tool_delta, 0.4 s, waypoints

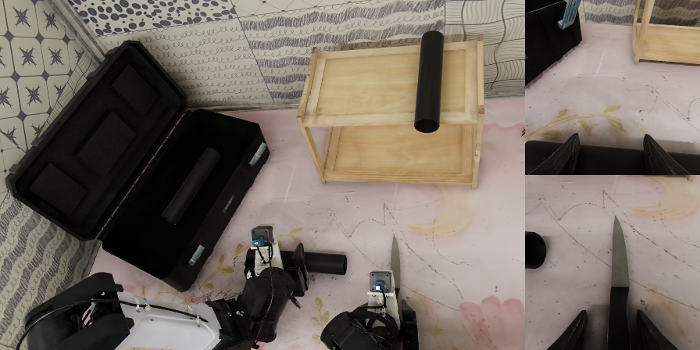R -36 853 273, 13 62 78, 99 -1 -16, 49. L -213 816 389, 14 42 90, 99 -3 -14, 61. Camera 866, -25 79 56, 95 30 0

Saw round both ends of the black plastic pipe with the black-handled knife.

R500502500500501500499 L471497499498489503499
